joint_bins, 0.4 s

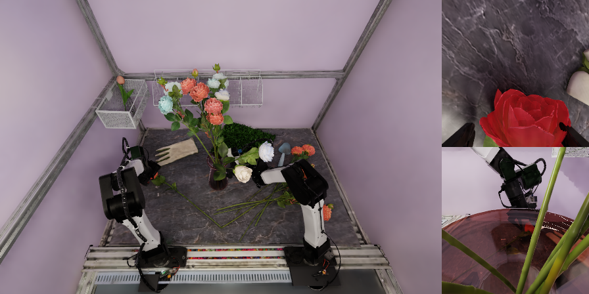R joints 31 122 62 61 -62 3, 347 73 168, -4 100 0, 100 4 -2, 67. L joints 19 105 63 -26 3 -40, 380 430 33, 36 8 -93, 81 -52 27, 74. Camera -120 59 880, 63 0 -78, -1 -100 0

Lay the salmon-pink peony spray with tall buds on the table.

128 128 128 128 128 128 172 129 104 140 92 129 129 204
